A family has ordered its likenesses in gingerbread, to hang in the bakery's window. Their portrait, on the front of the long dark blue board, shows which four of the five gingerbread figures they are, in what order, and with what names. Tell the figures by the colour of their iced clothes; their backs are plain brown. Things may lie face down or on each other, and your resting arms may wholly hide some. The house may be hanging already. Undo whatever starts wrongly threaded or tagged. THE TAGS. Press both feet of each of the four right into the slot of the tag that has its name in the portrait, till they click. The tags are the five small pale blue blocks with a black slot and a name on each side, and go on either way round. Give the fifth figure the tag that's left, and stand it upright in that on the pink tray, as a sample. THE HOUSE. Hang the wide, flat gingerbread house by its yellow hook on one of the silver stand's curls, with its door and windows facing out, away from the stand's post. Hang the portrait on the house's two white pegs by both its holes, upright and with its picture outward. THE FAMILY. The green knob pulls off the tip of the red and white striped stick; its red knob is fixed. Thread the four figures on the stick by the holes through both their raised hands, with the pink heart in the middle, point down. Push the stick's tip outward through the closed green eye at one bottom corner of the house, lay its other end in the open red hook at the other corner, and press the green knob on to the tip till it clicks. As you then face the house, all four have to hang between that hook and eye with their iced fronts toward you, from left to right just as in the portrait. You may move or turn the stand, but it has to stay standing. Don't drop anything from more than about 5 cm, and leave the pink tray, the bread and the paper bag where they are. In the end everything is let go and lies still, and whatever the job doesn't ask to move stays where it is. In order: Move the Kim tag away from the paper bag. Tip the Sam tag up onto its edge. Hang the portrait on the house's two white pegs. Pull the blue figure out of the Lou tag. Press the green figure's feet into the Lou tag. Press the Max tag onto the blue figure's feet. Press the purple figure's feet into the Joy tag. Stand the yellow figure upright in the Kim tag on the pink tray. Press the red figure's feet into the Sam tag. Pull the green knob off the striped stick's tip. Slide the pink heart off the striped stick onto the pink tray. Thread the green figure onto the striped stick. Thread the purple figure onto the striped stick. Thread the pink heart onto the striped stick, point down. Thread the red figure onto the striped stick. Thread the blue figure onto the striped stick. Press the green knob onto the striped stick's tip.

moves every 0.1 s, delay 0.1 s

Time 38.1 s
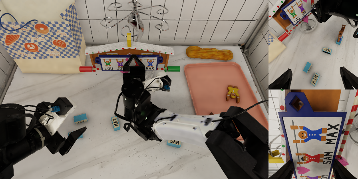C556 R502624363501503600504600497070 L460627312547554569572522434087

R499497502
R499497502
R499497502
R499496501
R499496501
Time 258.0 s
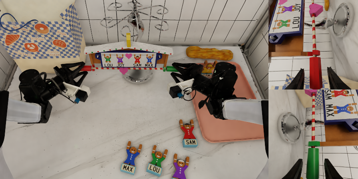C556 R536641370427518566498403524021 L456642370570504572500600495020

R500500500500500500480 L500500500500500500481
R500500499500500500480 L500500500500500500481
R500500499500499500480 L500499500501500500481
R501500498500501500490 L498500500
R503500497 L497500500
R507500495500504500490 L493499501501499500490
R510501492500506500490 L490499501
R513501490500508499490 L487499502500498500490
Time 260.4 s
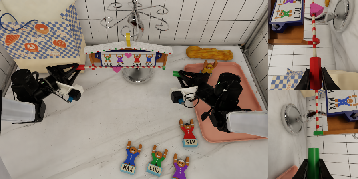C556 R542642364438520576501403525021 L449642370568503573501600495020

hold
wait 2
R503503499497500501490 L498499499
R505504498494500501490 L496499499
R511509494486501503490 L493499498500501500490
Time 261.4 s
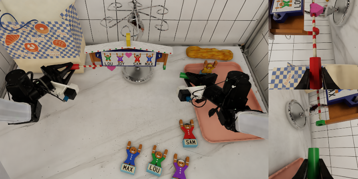C556 R551644363442531575506409542021 L443642371565504576501600494020

R512524483469496508490 L503493494501506502490
R511525480468496508490 L505489495501506503490
R511524479468496509490 L505484495502505503490
R510523478468496509490 L504480496503505503490
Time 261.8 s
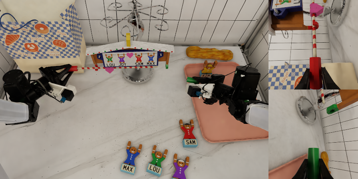C556 R557648361441544568511421561021 L442644370566506575500600491020

R510524477468496509490 L505478496504505503490
R510528476467495509490 L505482493504505503490
R509532474466495510490 L506486490503504502490
R509532472465495511490 L506488486503504502490
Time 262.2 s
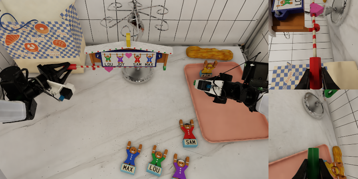C556 R564651359440556557516439577021 L442641370566507575498600492020

R508528470466496511490 L506491482502504501490
R507525470466496512490 L506493478502504501490
R507523470466496512490 L506493476502505500490
R505523470467496513490 L506492477503505500490
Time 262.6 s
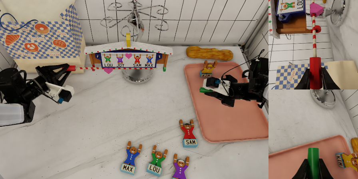C556 R572659355437567539520466592021 L442640366566508575497600491020

R504522469469497513490 L507490480503505500490
R498523471475497512490 L507489485504505501490
R493521475481496510490 L507488489505505501490
R490518480486496509490 L507490491504505501490
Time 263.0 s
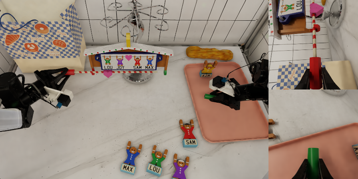C556 R576665351434571525522487597021 L442640363566508575497600491020

R490515486490497508490 L507492492504505500490
R491512489492498507490 L507492492504505500490
R491512491494498507490 L507492492504505500490
R492513491494498507490 L506493493503504500490
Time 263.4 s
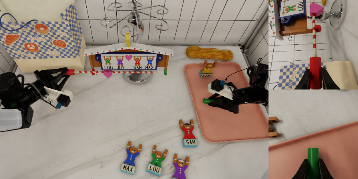C556 R576668350433571521521490597021 L442639362567508574497600492020

R492513491494498507490 L504493495502503500490
R491513490494498507490 L502495498
R491512490494498507490 L501498500
R491511489494498507490
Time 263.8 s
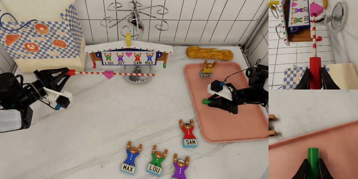C556 R576670350433571522521490597021 L443637361569506572497600495020

R490510488494498507490
R490508488494498507490
R490507488494498507490
R491506489494498507490
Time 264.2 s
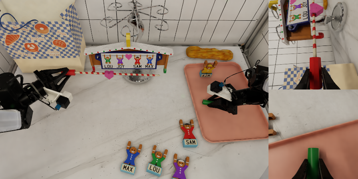C556 R576671350433571522521490597021 L443637361569506572497600495020

R491506489494498507490
R491505489494499506490
R493502491495499505490
R495500494497500503490
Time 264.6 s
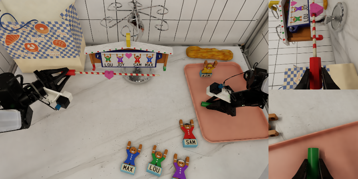C556 R575673349430569519520494598021 L443637361569506572497600495020

R497500497
hold
hold
hold
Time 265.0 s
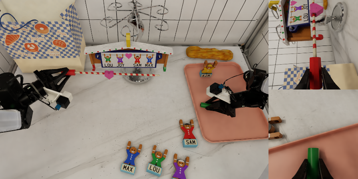C556 R574672348429568517520496598021 L443637361569506572497600495020

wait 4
R500500500500500500520
R500500500500500500520
R500500500500500500518
hold
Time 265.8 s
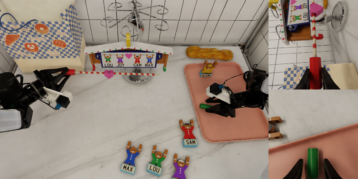C556 R574672347429568517520496598039 L443637361569506572497600495020

hold
hold
R502495500 L502501496
R504491499 L503502493
R508480498 L507503484500500498490
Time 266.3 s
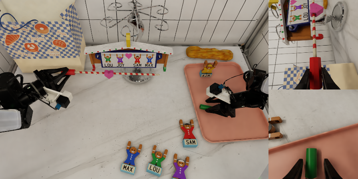C556 R574672347428568517520497598040 L443637361569506572497600495020

R513469499 L511505475500500497490
R510462497505500498500 L514502469501500496490
R504458494508500497500 L516494469504501496490
R487461487514499495500 L514488472506500496490
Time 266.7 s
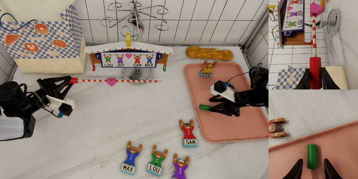C556 R576668346428568517521498598040 L446643354569508572500599489020

R474467483519500493500 L512487474506500497490
R472476487519500493500 L510488478506500497490
R469478495522501492500 L508488482506500498490
R472478502525503491500 L507489484506500498490
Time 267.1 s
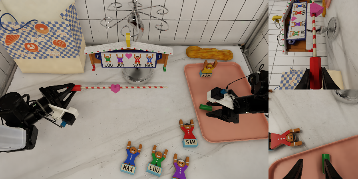C556 R568660337430568523519487597040 L450642347570505571503599490020

R476481502524504491500 L505491486505500498490
R476477504525505490500 L504490490505500499490
R476476507527506490500 L502490493504500500490
R479477506525506491500 L502491494504500500490
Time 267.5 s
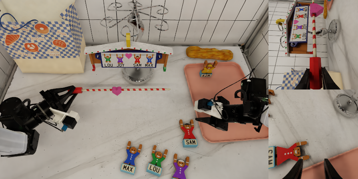C556 R555657330434566535516467593040 L451642345570502571505600492020

R477475507526507491500 L502492494503500500490
R476473509528508491500 L502493495
R478475509526508492500 L501494495
R477472511527509493500 L501494495
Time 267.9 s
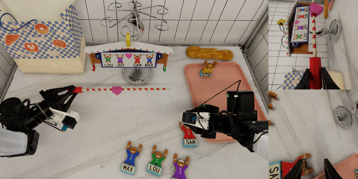C556 R545655325437564544512452587040 L451641344570502572505600493020

R476470514529511494500 L501497497
R480471515527511495500 L501498498
R478468516529512496500
R476464519531513497500
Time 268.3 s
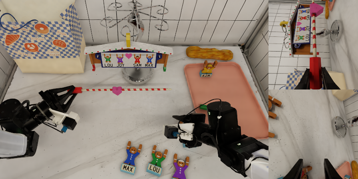C556 R533655321443560555507436576040 L452640343570500571505600495020

R481464519529512498500
R478462520530512499507
R476462523532513499507
R479465520528512501500
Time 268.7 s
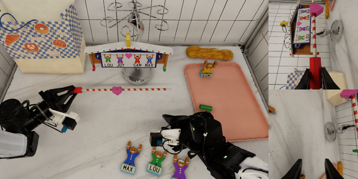C556 R524653321446553566502423564044 L452640343570500572505600495020

R476463519530511501500
R474457522533512502500
R478458520529511503500
R474454519531510504507
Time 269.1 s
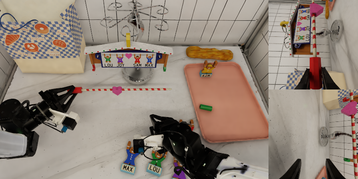C556 R513655320451545575493413548046 L452640343570500572505600495020

R469445521534510505507
R473447521530510507500
R470446517531509507500
R472444516531509507500
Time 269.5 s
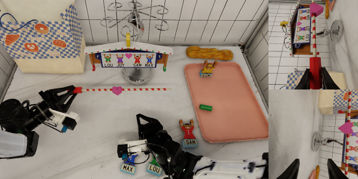C556 R504654322453533582489406532052 L452640343570500572505600495020

R475449515528509507500
R479452516524508508505
R487453519520508509505
R489456520517508510500
